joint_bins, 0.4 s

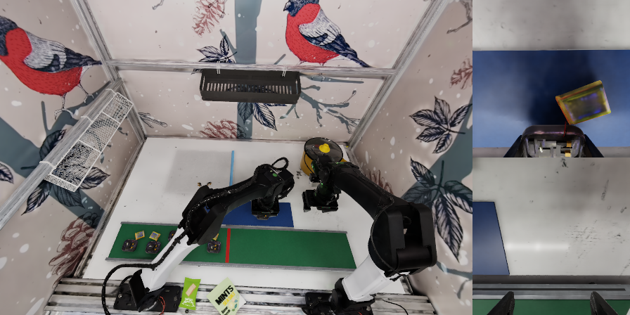R joints 7 98 71 -63 1 7, 299 -267 82, 0 0 -100, 0 -100 0, 64. L joints -52 141 125 -73 1 -52, 294 -73 34, 0 -1 -100, 0 -100 1, 49. Camera -82 29 809, 66 2 -75, 4 -100 1

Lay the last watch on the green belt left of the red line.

128 128 128 128 128 128 177 130 103 114 118 129 131 107
